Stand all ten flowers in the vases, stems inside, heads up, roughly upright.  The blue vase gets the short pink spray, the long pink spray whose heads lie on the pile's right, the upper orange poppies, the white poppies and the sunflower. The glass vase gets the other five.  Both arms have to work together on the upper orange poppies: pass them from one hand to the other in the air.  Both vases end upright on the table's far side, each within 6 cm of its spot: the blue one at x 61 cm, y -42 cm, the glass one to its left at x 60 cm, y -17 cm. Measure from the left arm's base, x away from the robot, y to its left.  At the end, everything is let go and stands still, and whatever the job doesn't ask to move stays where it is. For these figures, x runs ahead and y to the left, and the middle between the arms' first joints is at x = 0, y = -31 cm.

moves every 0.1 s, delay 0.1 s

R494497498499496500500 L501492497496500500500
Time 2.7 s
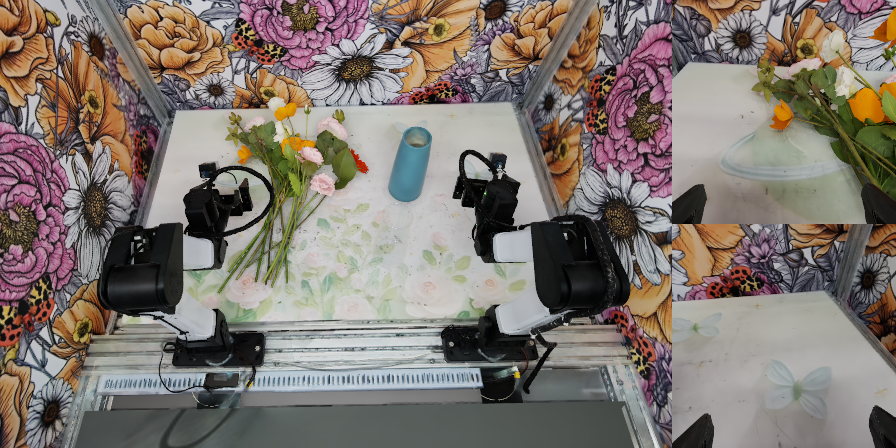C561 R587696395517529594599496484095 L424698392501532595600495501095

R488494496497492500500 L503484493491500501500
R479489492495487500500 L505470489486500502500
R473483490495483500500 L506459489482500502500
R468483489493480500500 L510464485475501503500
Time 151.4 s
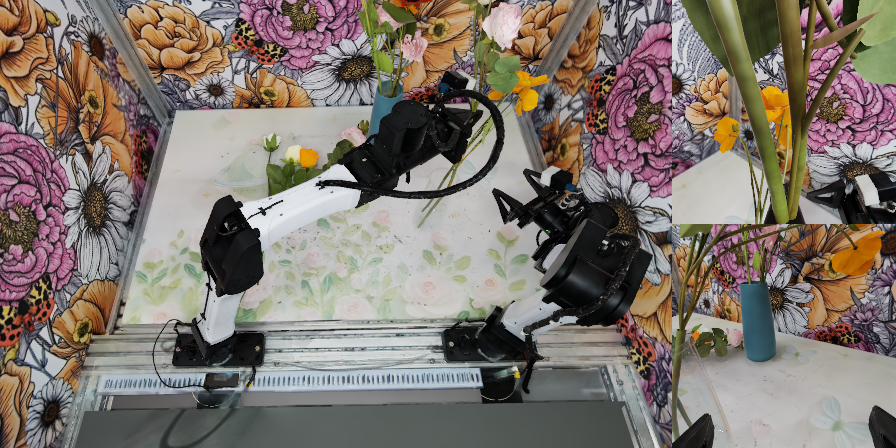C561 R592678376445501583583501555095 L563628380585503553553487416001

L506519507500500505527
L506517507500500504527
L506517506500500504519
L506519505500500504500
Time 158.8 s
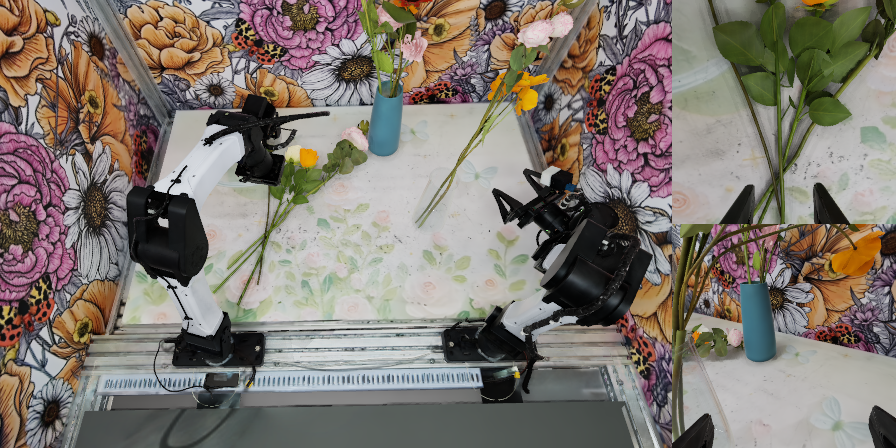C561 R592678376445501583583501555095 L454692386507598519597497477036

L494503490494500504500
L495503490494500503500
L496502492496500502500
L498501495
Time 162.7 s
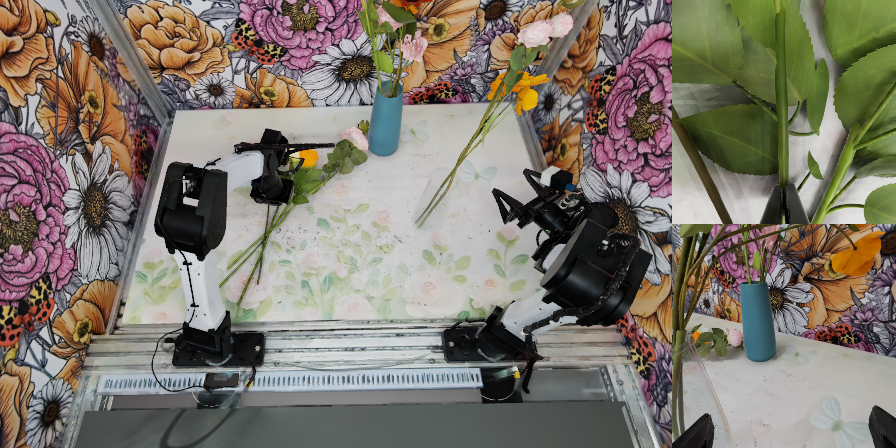C561 R592678376445501583583501555095 L454723390504599514598499479004

hold
L500500499500500500504
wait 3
L500488499502500500490
L501476500504500499496
L501464498507500499497
L502452498509500498497
L505438494513501497497
L508431489516501497497
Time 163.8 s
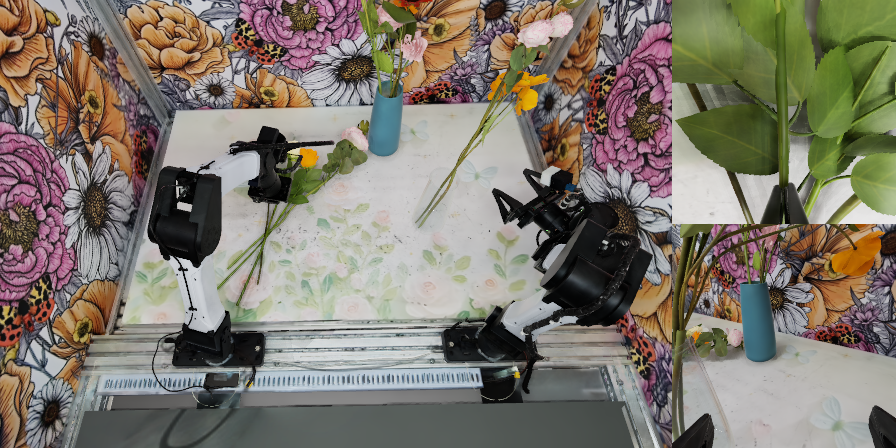C561 R592678376445501583583501555095 L454712389506597523598499480004

L510426481518500497497
L514424478519501496497
L515423478521501495497
L513423479522500495497
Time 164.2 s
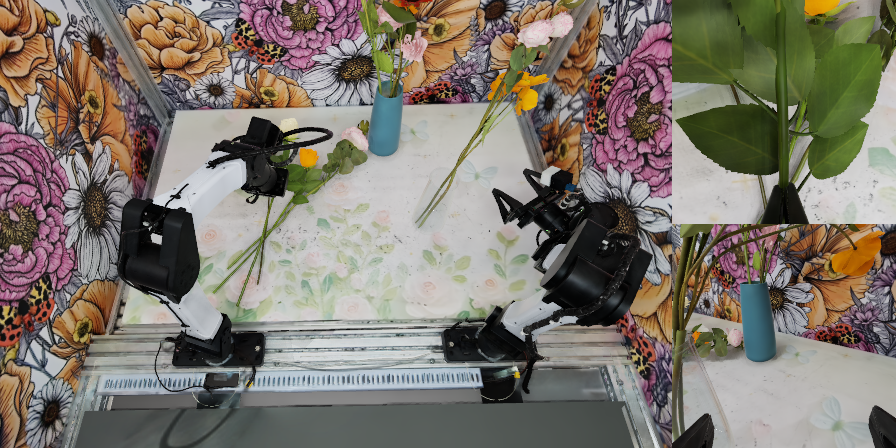C561 R592678376445501583583501555095 L457693384509592539598499479004

L511426481524499495497
L511428484525499495497
L510431487526499495497
L510431491528499494497
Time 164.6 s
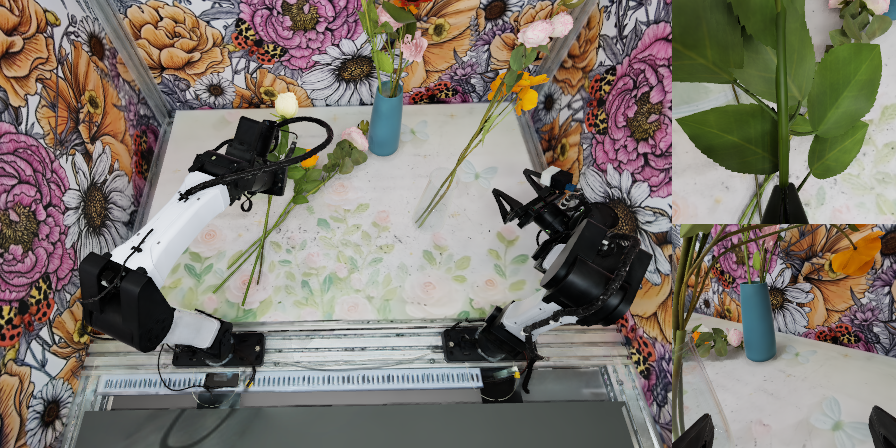C561 R592678376445501583583501555095 L461672377514580558598499478004

L511429493529499493497
L512425494531499492497
L518420494531502490497
L522417493531504488497
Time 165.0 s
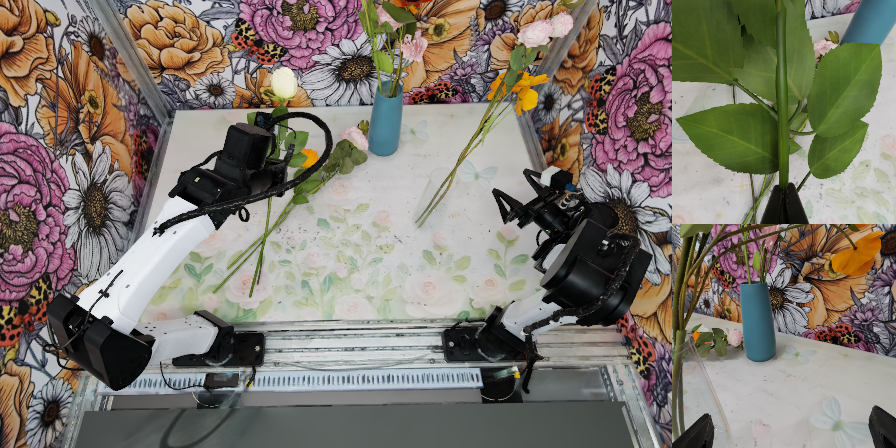C561 R592678376445501583583501555095 L465655373518563575597500476004

L528415491529507486497
L521431495523505488497
L524424493523507487497
L530416490523510485497
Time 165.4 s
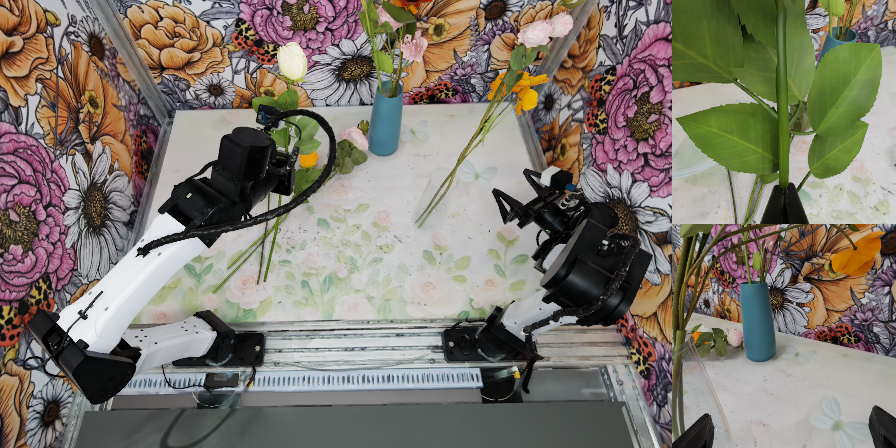C561 R592678376445501583583501555095 L472644371527549583595498470004

L526423491521509486497
L529418488522512484497
L533418486521514484497
L529428486518513487497
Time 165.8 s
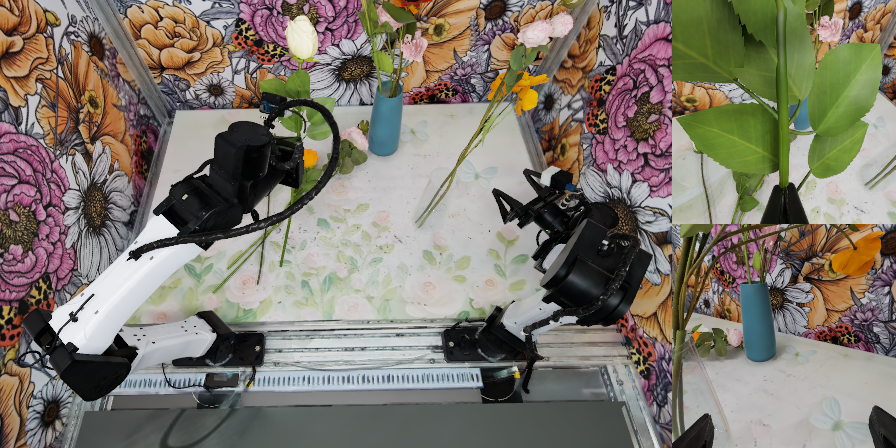C561 R592678376445501583583501555095 L481630368539536584592494460004

L533421485520515485497
L536419483521516484497
L530431485518514487497
L533423481519515485497
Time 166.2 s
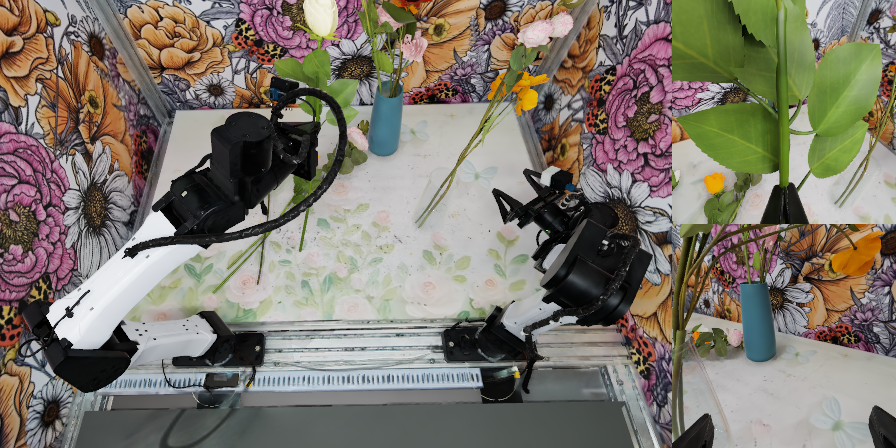C561 R592678376445501583583501555095 L492617365553524581585490447004

L534417478521517484497
L527425480519514485497
L529421478520516484497
L531417476520517483497
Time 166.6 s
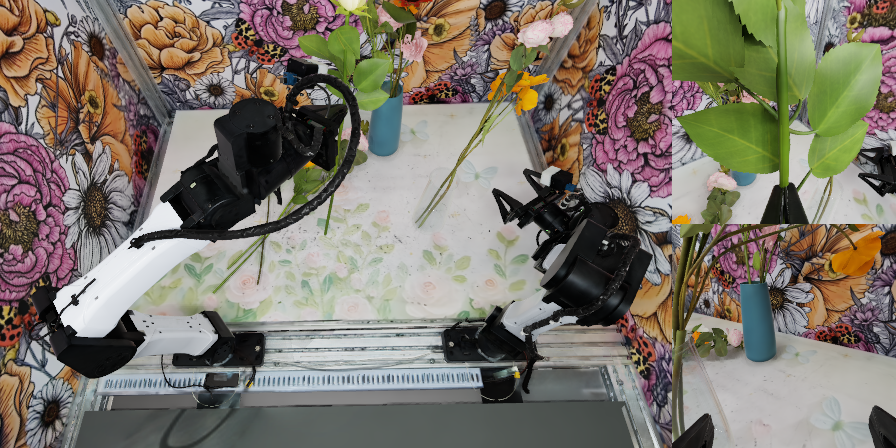C561 R592678376445501583583501555095 L501606363564512576577489437004

L525425478518514484497
L527420474520516483497
L530422475521516482497
L524429478519514484497
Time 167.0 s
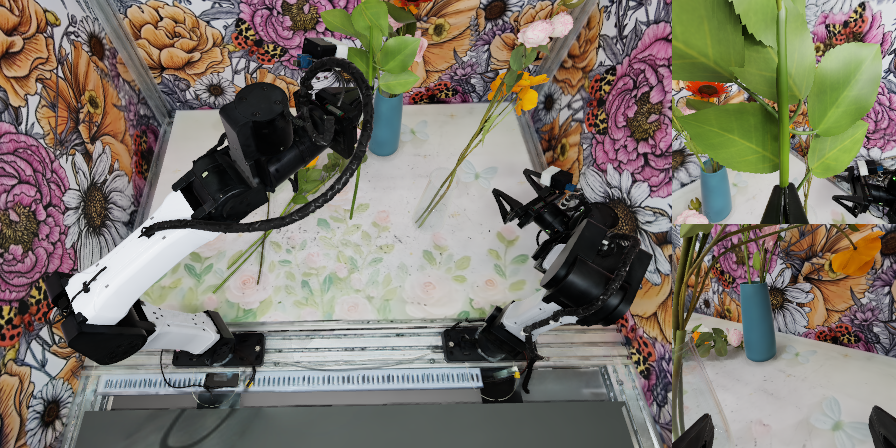C561 R592678376445501583583501555095 L513593360574499568567489427004

L528430477520515483497
L527445485518512484497
L532452491519510482497
L526463494517507484497
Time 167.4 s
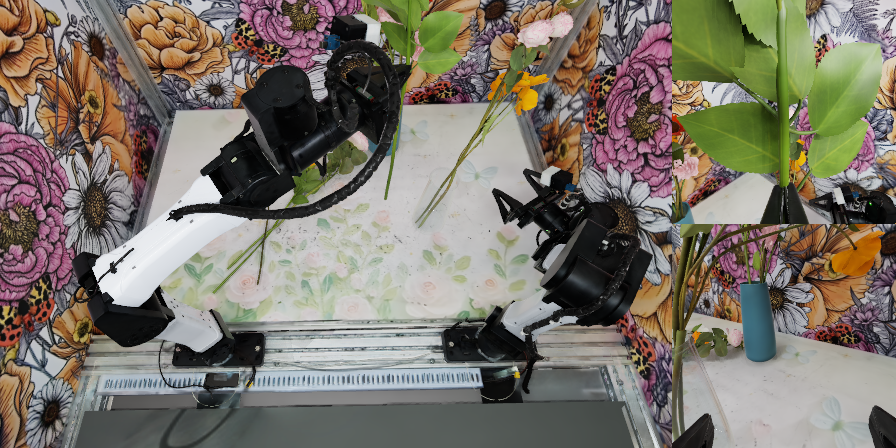C561 R592678376445501583583501555095 L525587360580487559558490419004

L523472498516505485497
L521478500515504485497
L517479499514503486497
L515484498512503488497
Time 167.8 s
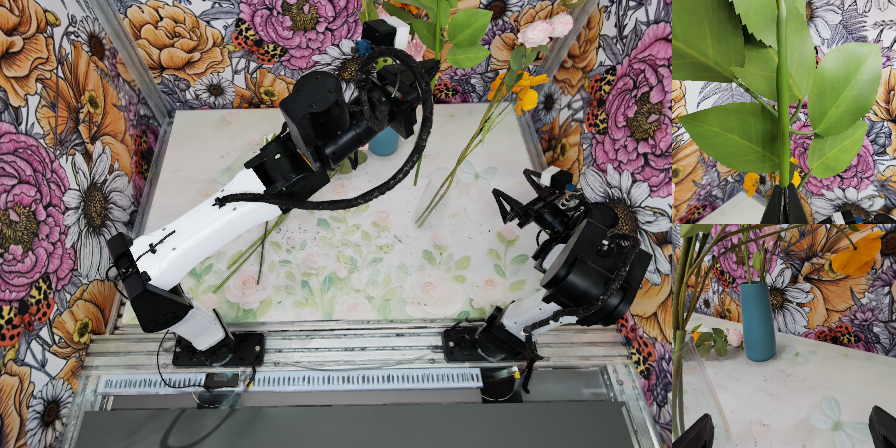C561 R592678376445501583583501555095 L535590365580479557556491418004

L511483496511503489497
L508481493511503489497
L504477491511503490497
L503479490510503491497
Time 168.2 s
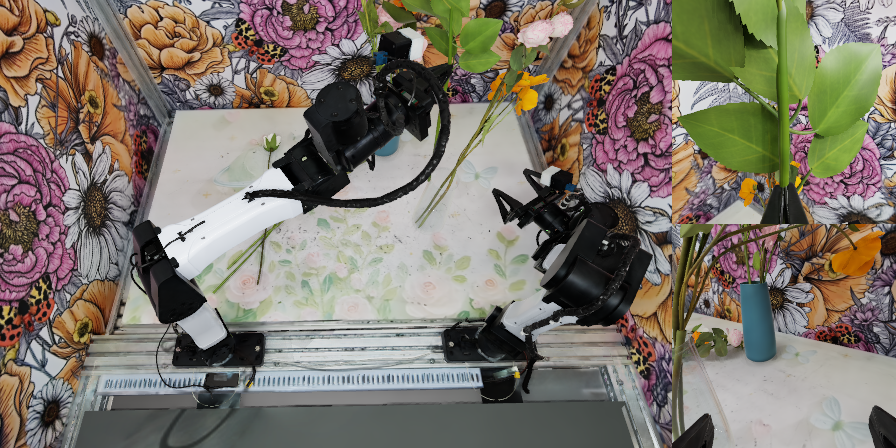C561 R592678376445501583583501555095 L539594369579475556556491418004

L503479490509503492497
L502480490509503492497
L503482490509503493497
L503483490508503494497
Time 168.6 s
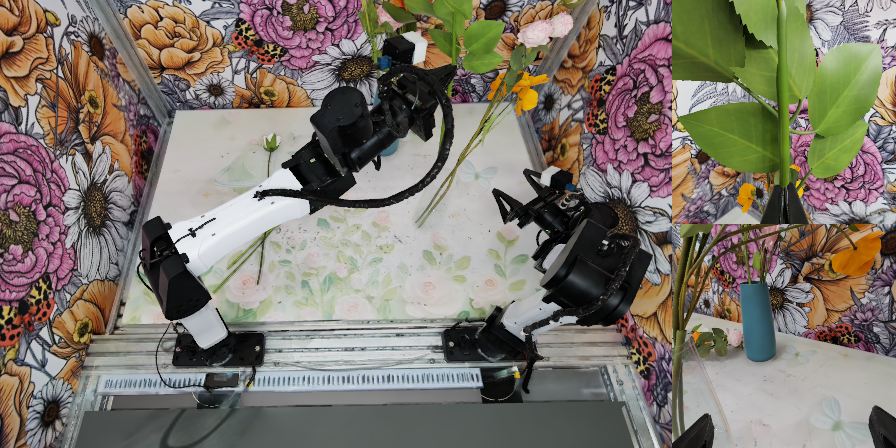C561 R592678376445501583583501555095 L541596370579473555555491417004

L503483490508503494497
L503483491508502494497
L501482490508502494497
L500480489508502494497
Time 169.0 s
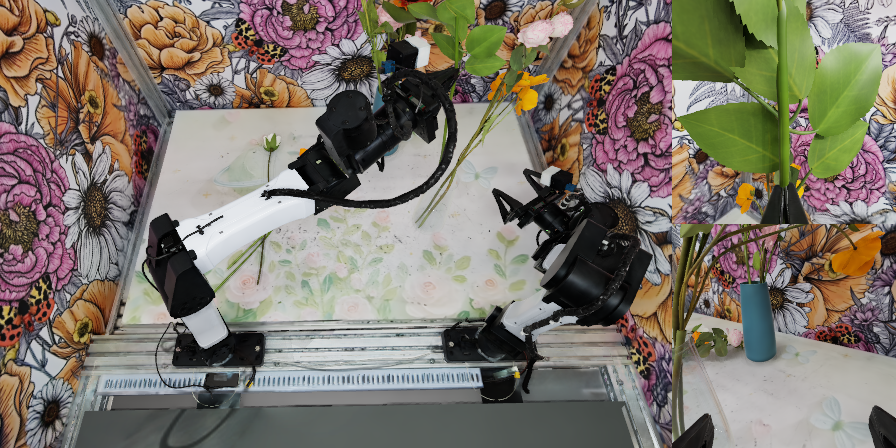C561 R592678376445501583583501555095 L543597371579472555555492417004

L498478488508502494497
L498476487508502494497
L498477487508502494497
L498478488507502495497
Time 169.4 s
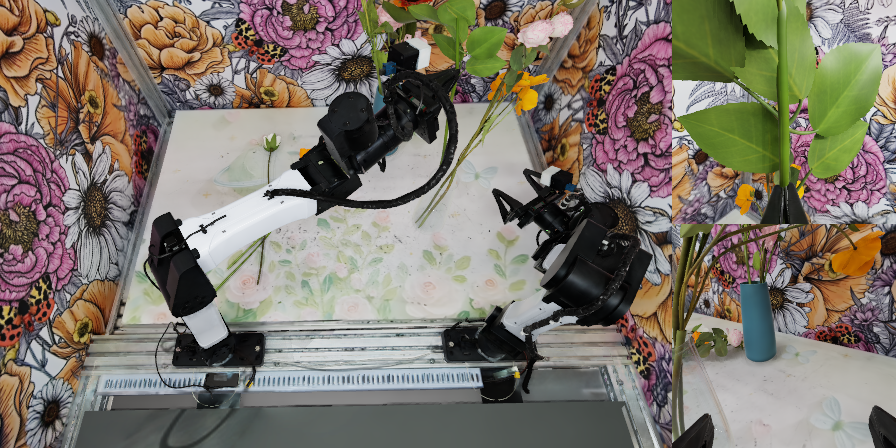C561 R592678376445501583583501555095 L543596370578470554555492417004

L498480489506502495497
L498484492505502496497
L497487495503501497497
L497490497
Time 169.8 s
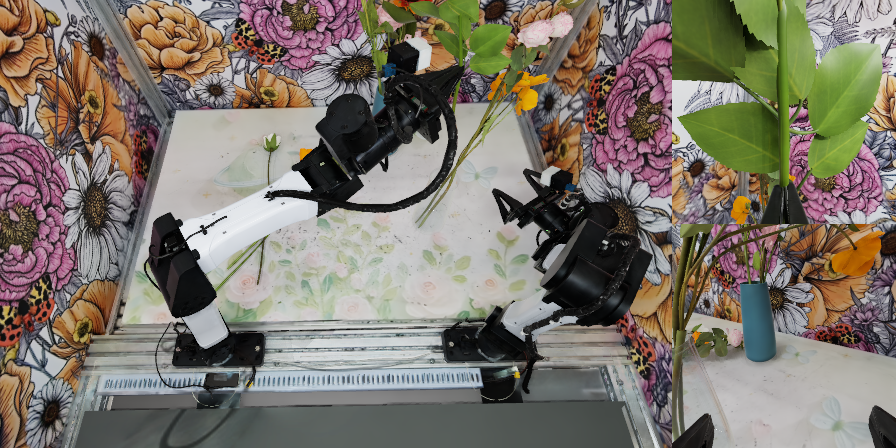C561 R592678376445501583583501555095 L543593368578466552553494416004

L498493498
L498494498
L498494499
L498495499
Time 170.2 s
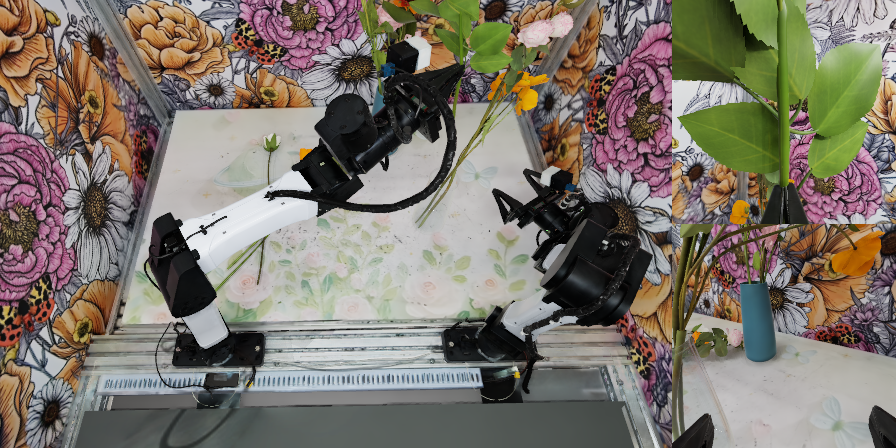C561 R592678376445501583583501555095 L543592368578465552553494416004

L499497499
hold
hold
hold
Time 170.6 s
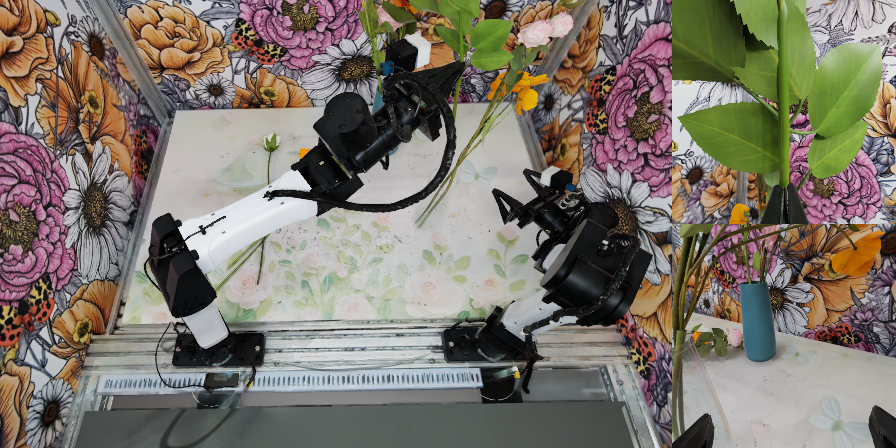C561 R592678376445501583583501555095 L543592368578464551553494415004

hold
L501512501499500501497
L503523502498501501497
L506538504497501502497
L508549505497501502497
L506536504
L508533505
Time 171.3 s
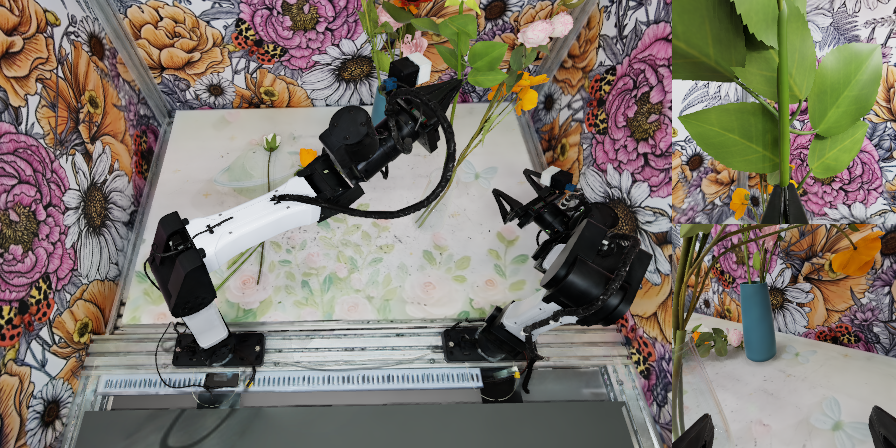C561 R592678376445501583583501555095 L544603369579468552553494416004

L512536507500501500497
L512536507
L518547511497501504497
L519549512497501505497
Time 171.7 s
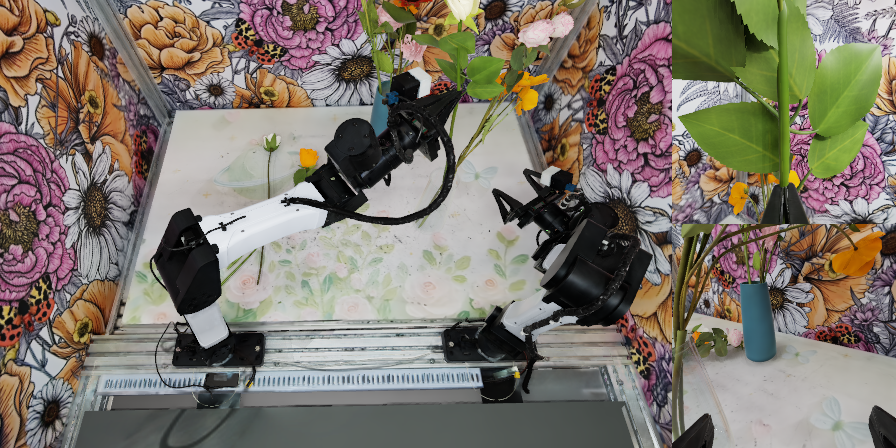C561 R592678376445501583583501555095 L546608370579467552553494415004

L516541510497501504497
L519548512496501507497
L522551514496501509497
L518542512496501508497
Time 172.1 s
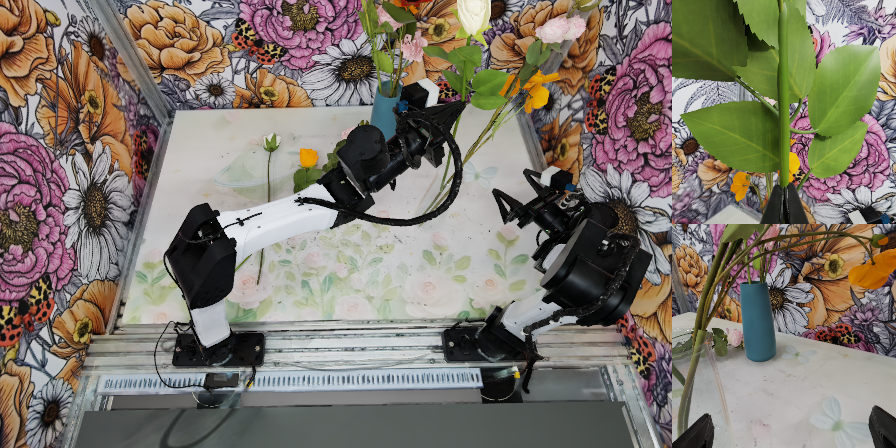C561 R592678376445501583583501555095 L550616372580470552553495415004

L522548515495501511497
L522545515495501512497
L517532512497500509497
L516532512496500510497
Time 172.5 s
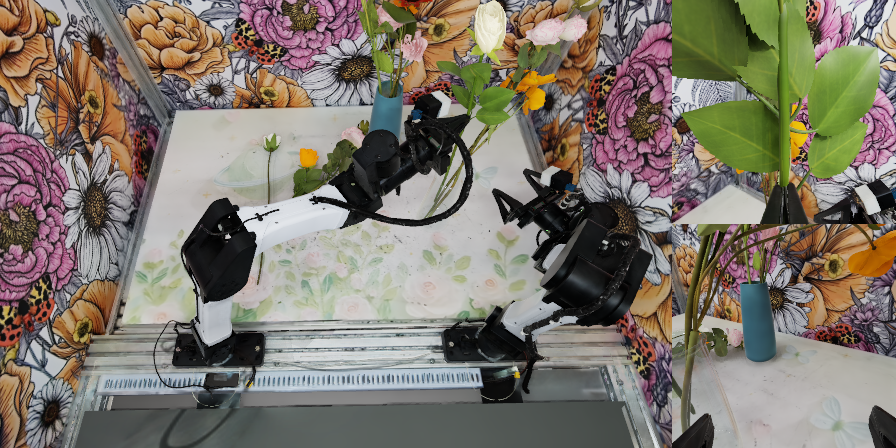C561 R592678376445501583583501555095 L557627376583480552552496415004

L515532512496500510497
L512528510497500509497
L512531509496499510497
L511531509496499510497
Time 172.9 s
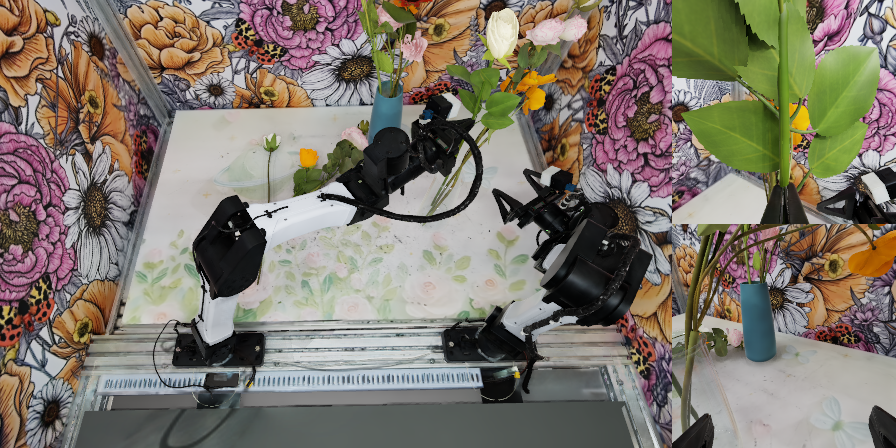C561 R592678376445501583583501555095 L560632378584487552553497415004

L511529509496499510497
L509525507497499508497
L508524506497499508497
L507523506498499507497
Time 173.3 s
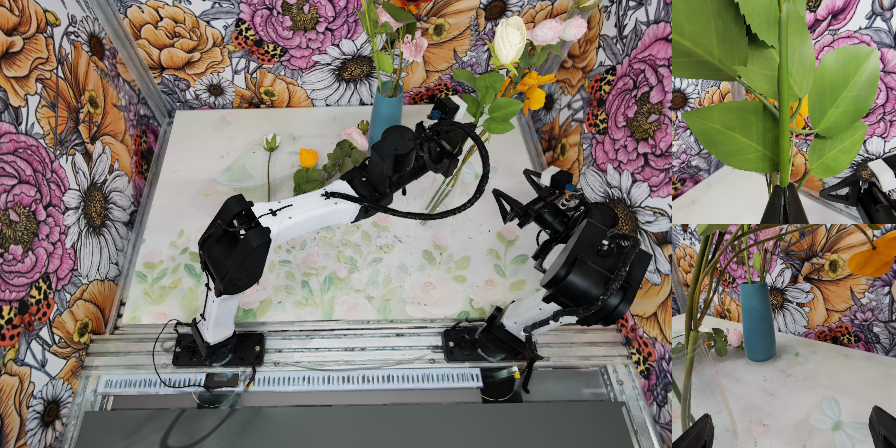C561 R592678376445501583583501555095 L562636379585493553553498415004

L508523506498499507497
L508524506497499507497
L508524506497499507497
L507522505497499506497
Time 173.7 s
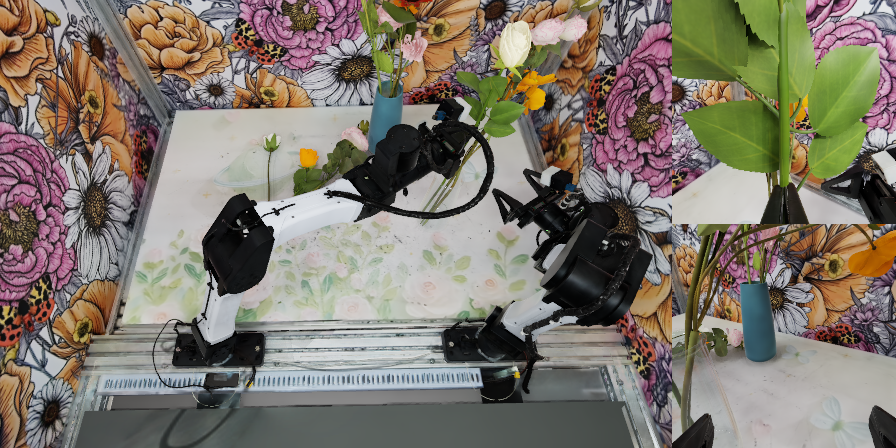C561 R592678376445501583583501555095 L563638380585497553553499415004

L505519505498499505497
L504517504499499504497
L503517504499499504525
L503517504499499504525
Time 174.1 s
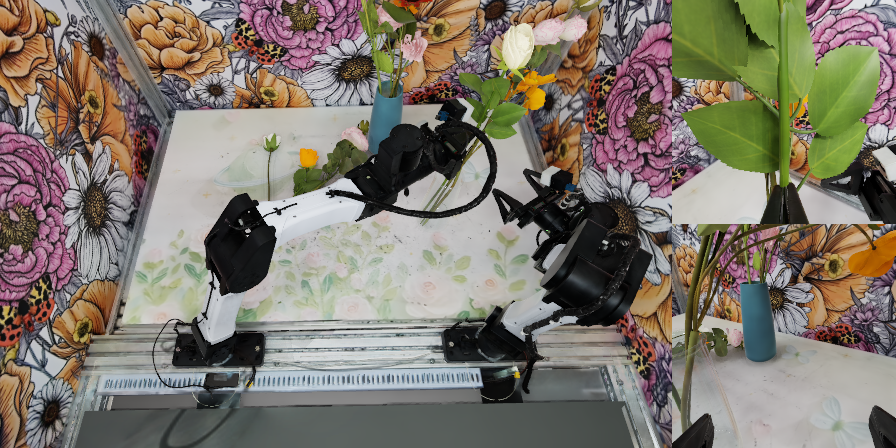C561 R592678376445501583583501555095 L564639380585499553553499415010

L503516504499499504518
L502515504498499503500
L501510503
L500503502
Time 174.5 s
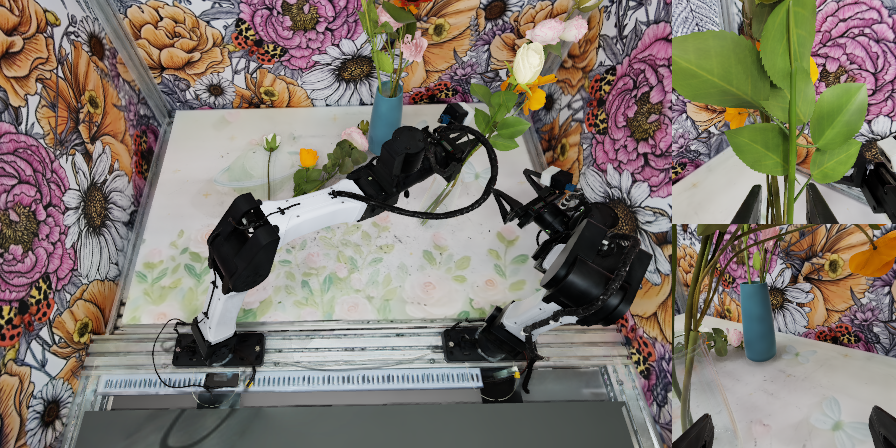C561 R592678376445501583583501555095 L565643380585502553553500415028

hold
L499498501
hold
L499498501
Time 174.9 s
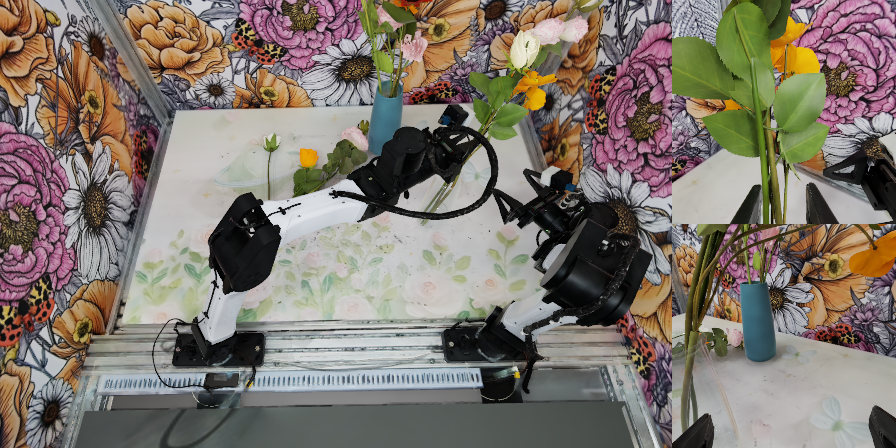C561 R592678376445501583583501555095 L565643381585503553553500415028

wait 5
L488496493
L477493486
L465491479
L457479475
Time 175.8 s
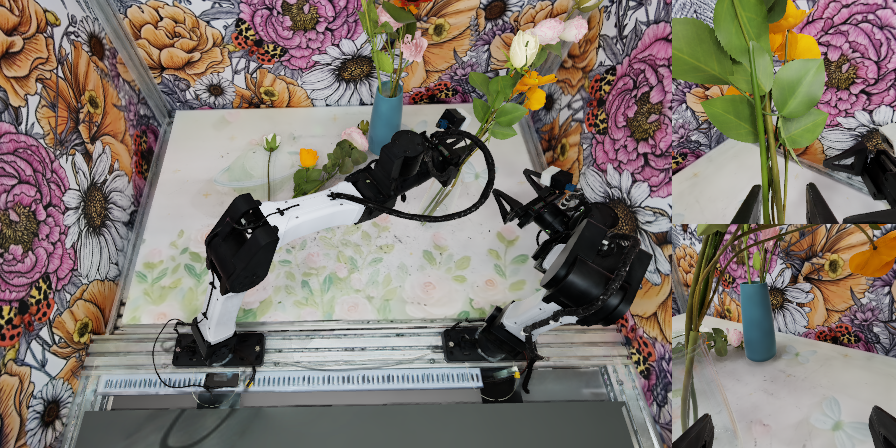C561 R592678376445501583583501555095 L561648378585507553553500415028

L455469474502499496500
L453474479500497497500
L452487485496495499500
L452500491493494502500
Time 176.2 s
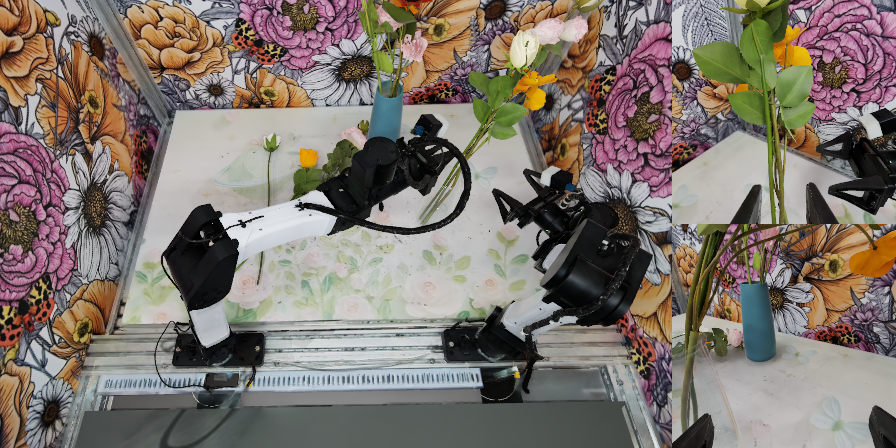C561 R592678376445501583583501555095 L549639370584505554554499416028

L452515501488492506500
L452525507484490508500
L459527508484490508500
L459531507483490509500
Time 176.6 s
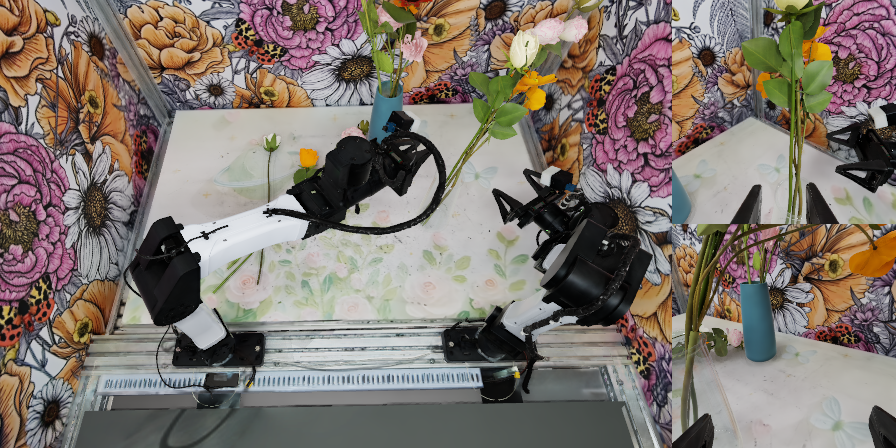C561 R592678376445501583583501555095 L536641372579514560561493421028

L457534507482489509500
L460531506484490509500
L457531506483489509500
L456532506482489509500
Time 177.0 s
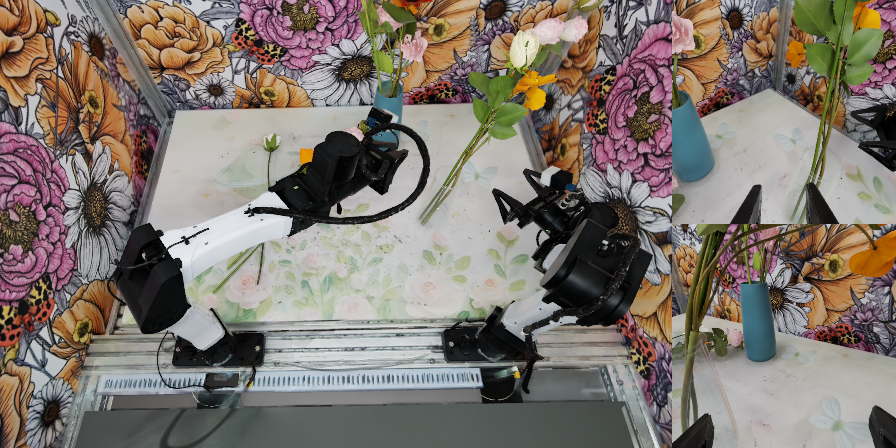C561 R592678376445501583583501555095 L526647375571528564569487429028

L459529504484490508500
L457529504483490508505
L456530503482490509505
L460527502484491508500
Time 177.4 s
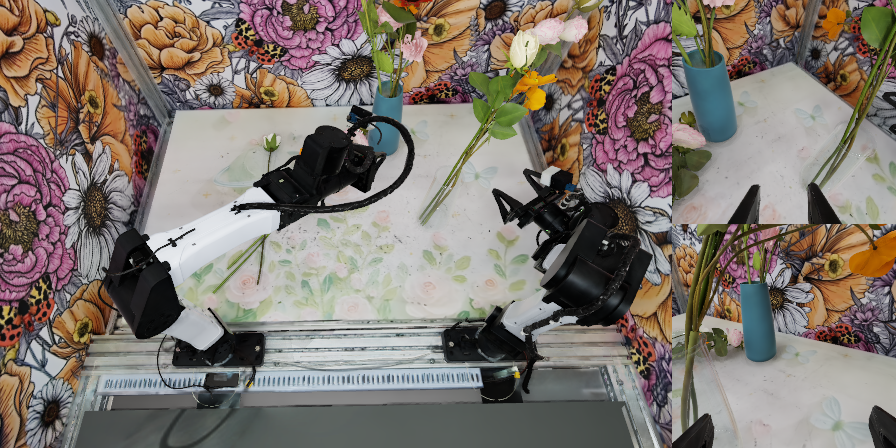C561 R592678376445501583583501555095 L513656379560545566579482441032

L459525502484490508500
L458521501484490507500
L462514501486491505500
L460514502485491505500
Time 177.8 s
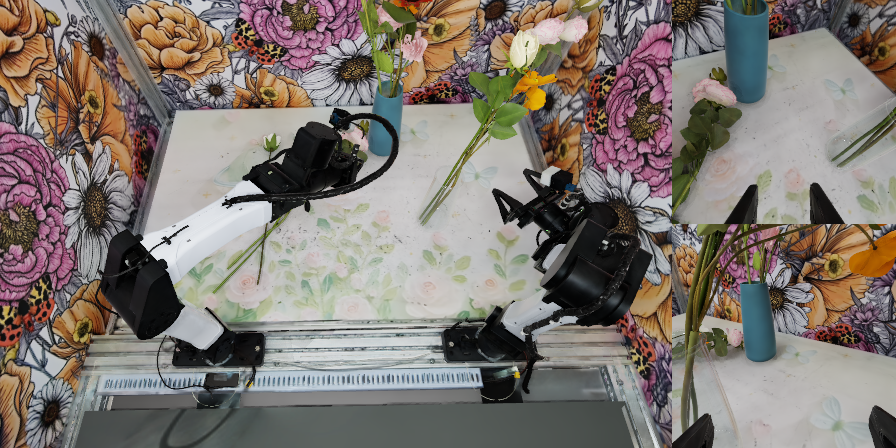C561 R592678376445501583583501555095 L502663381550558564585481451032

L459516501484491506500
L464515500485492506500
L463520499484491507500
L462527499481491507500
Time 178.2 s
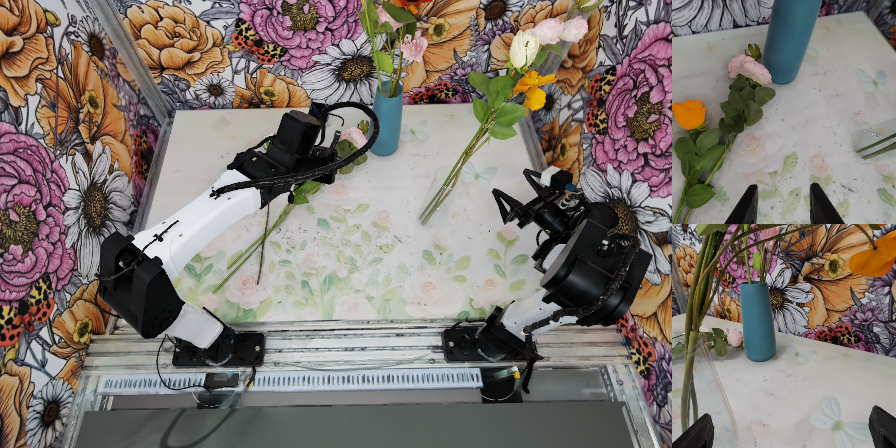C561 R592678376445501583583501555095 L491665384541567562590481462032

L465529499482492507500
L463532499481491508500
L462531498480491508500
L466527498482492507500
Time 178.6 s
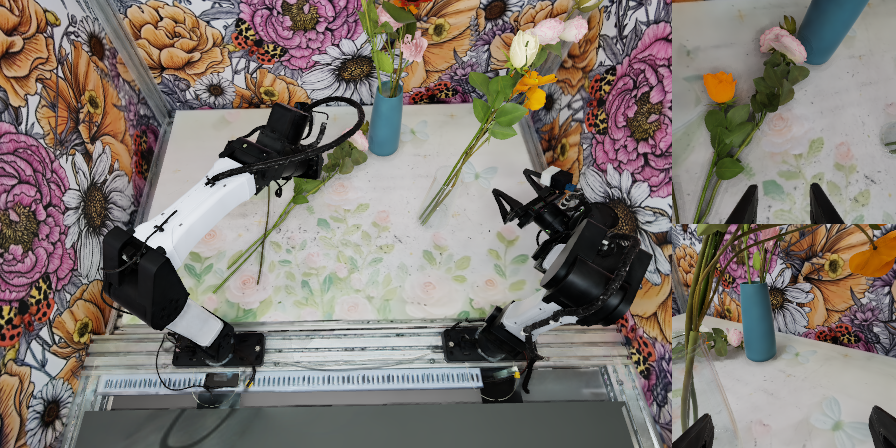C561 R592678376445501583583501555095 L481671386530578555595482474032

L463528498481491507505
L462530496480491508505
L465527495481492507500
L463528495480491507500
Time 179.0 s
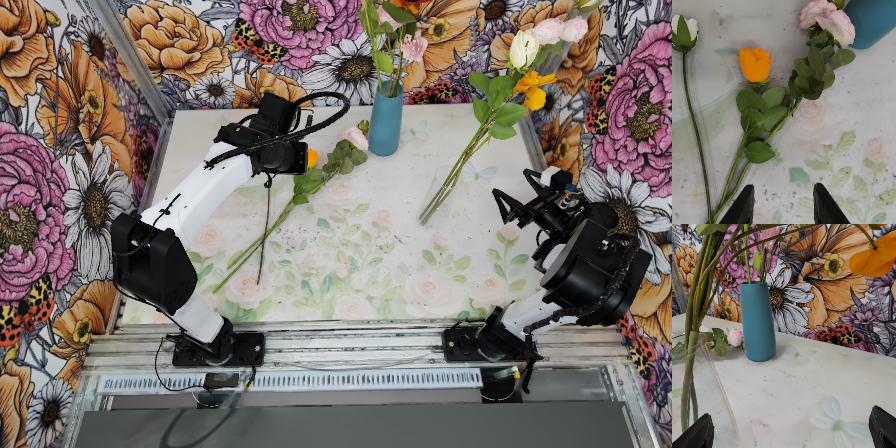C561 R592678376445501583583501555095 L468678390518587545598486488037

L461529494479491508500
L465526493481492507500
L466526491481492507500
L470523488482493507500
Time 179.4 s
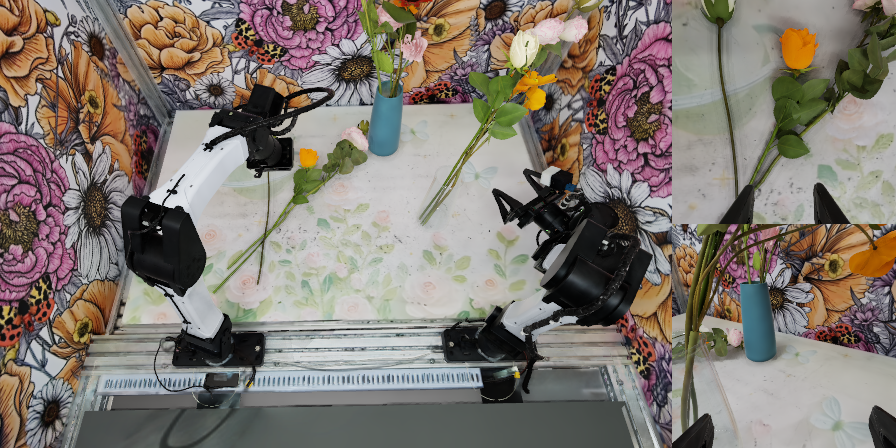C561 R592678376445501583583501555095 L460683392511593535599489497037

L471521490484494506500
L473519489485494506500
L478516487487496505500
L482514487488497505500
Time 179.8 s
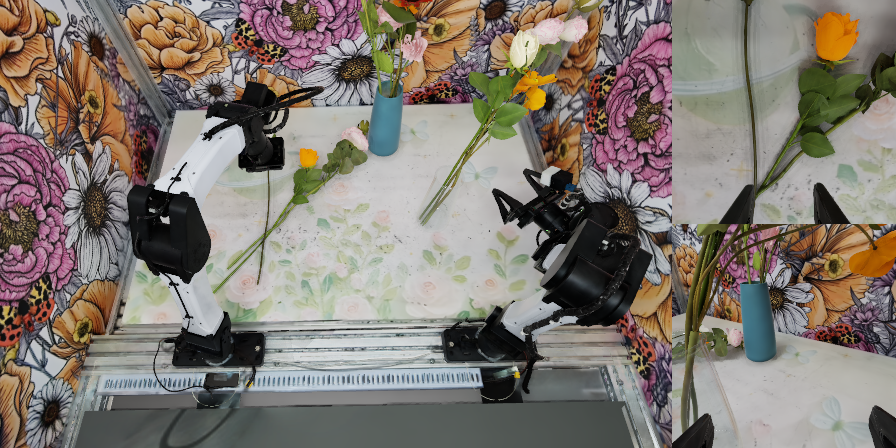C561 R592678376445501583583501555095 L453687393506596527600493504037

L484513487489497505500
L483513488489497505500
L483514488489497505500
L483513487489497504500
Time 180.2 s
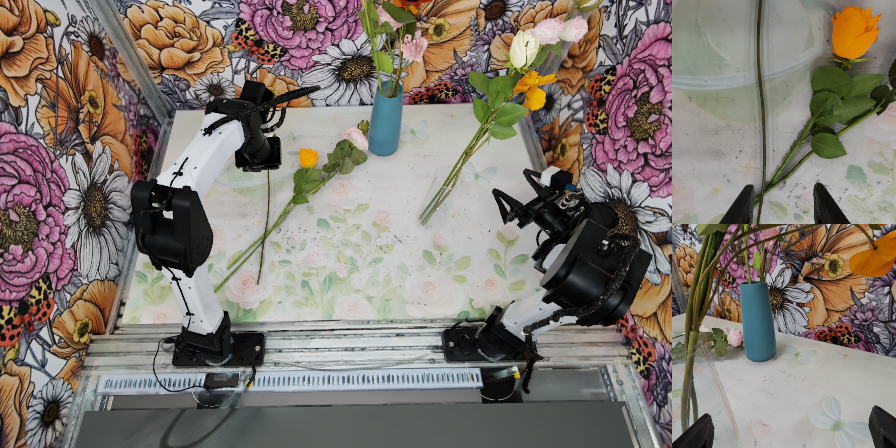C561 R592678376445501583583501555095 L451688394503597524600495507037

L483513487489497504500
L485512487490497504500
L487511486491498504500
L490509485492499503500
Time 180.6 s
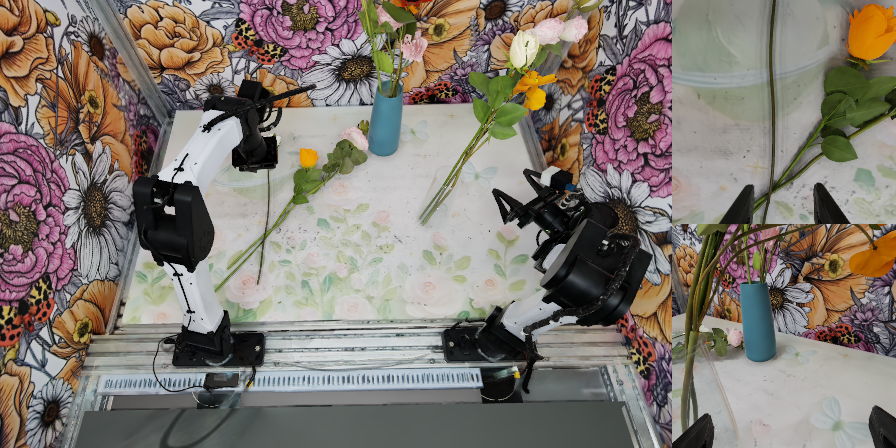C561 R592678376445501583583501555095 L449689394501598521600497509037

L491508485492499503500
L492508486492499503500
L492508486492499503500
L493507488493499502500
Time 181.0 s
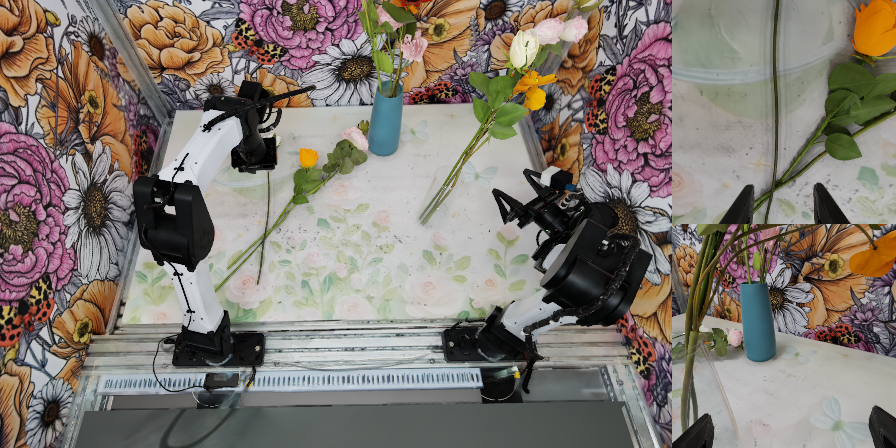C561 R592678376445501583583501555095 L448690393500598518600498509037

L495505491495499501500
L497503495
L499502497
L500502499
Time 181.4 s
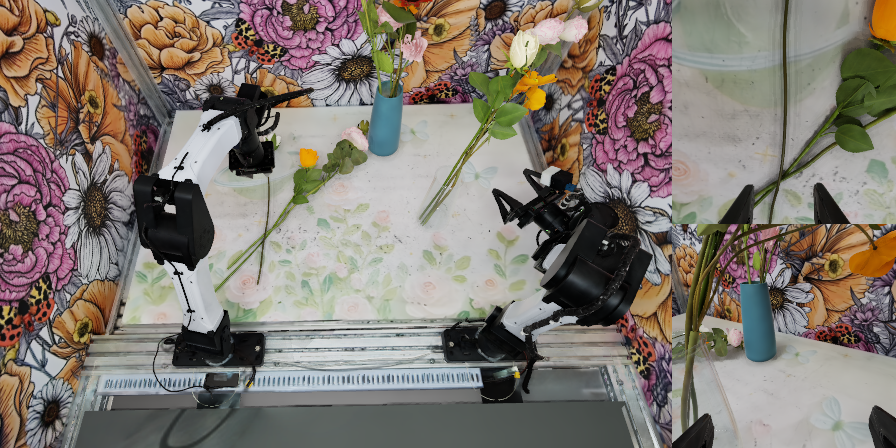C561 R592678376445501583583501555095 L446691391499599514599500510037

hold
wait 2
L501513501
L501525503500501500500
L501539504500501500492
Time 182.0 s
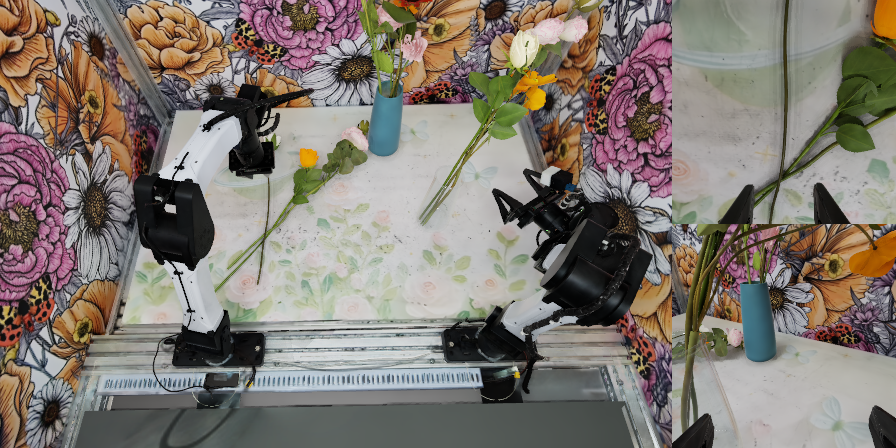C561 R592678376445501583583501555095 L446693390499599513599500510037

L501546506501501500492
L501540509502502500495
L502536512504502499494
L502532513505502499494
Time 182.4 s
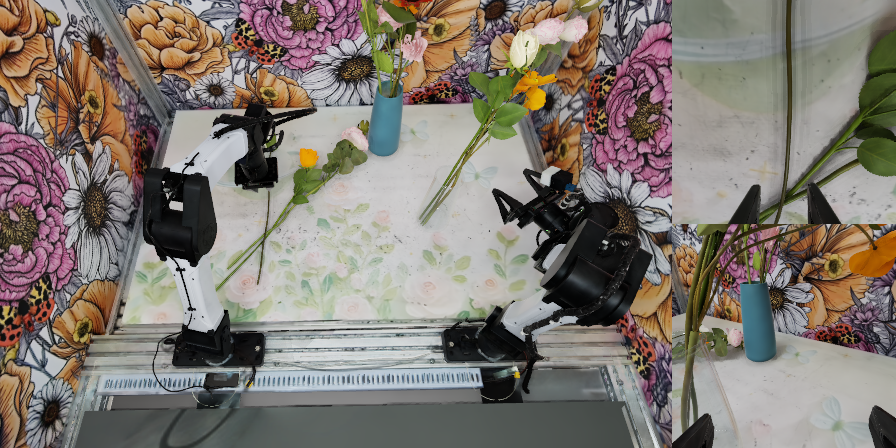C561 R592678376445501583583501555095 L446707390498599510600501510027

L501526510504501499500
L501524509504501499500
L501520509503501499500
L501519508503501499500
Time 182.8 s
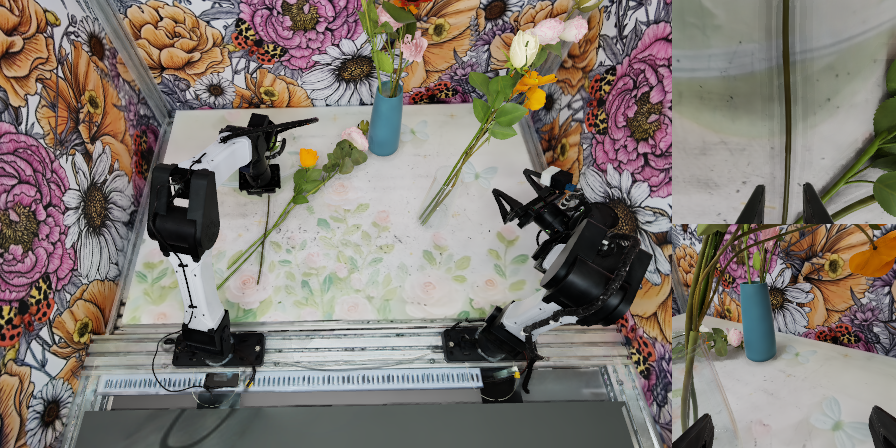C561 R592678376445501583583501555095 L446715392499599512600500509024

L501515506
L501513504
L501512503
L501512503
